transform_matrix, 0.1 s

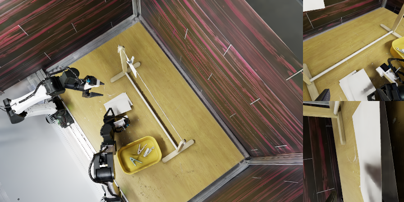R 251 119 50, 52 78 -35, -16 -32 -94, 39. L 275 192 281, 69 -55 -47, -62 -79 2, 54. Camera 261 -276 1675, 13 19 -97, 82 -58 0
right matrix: 0.840 -0.158 0.520 0.251 -0.542 -0.317 0.778 0.119 0.042 -0.935 -0.352 0.050; gripper: 0.039
left matrix: 0.377 -0.618 0.690 0.275 -0.275 -0.786 -0.554 0.192 0.884 0.019 -0.466 0.281; gripper: 0.054

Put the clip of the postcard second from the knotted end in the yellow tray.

right matrix: 0.836 -0.158 0.525 0.251 -0.546 -0.320 0.774 0.123 0.046 -0.934 -0.354 0.043; gripper: 0.040
left matrix: 0.338 -0.635 0.694 0.273 -0.289 -0.772 -0.566 0.190 0.896 -0.009 -0.444 0.288; gripper: 0.055
